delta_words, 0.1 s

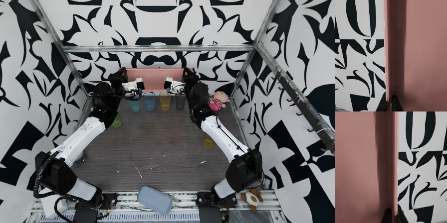R 89 442 595, -16 -22 96, 0 -98 -22, 4. L -202 442 592, 15 -22 96, -1 97 23, 4. Camera 902, 1 79 62, 100 -1 0

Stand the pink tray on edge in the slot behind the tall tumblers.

R left 4 down 20 away 72 tipaway 2 ccw 1 close 4 L down 19 away 72 tipaway 2 cw 1 close 4
